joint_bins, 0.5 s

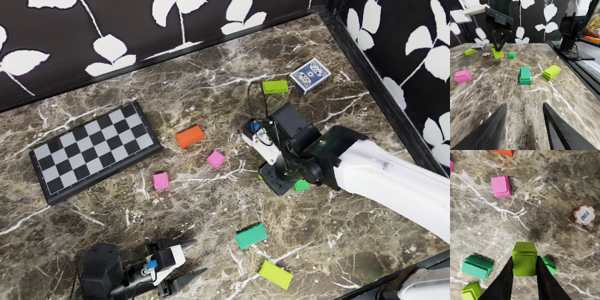R joints 21 92 59 -39 -3 -3, 323 -180 74, 27 15 -95, 39 -92 -4, 31. L joints -27 110 22 57 58 27, 220 32 50, 2 -97 -26, -100 -2 2, 55. Camera 137 -8 759, 37 -13 -92, -36 -93 -1

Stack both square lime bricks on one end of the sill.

175 119 121 119 155 193 53 128 128 128 128 128 128 153
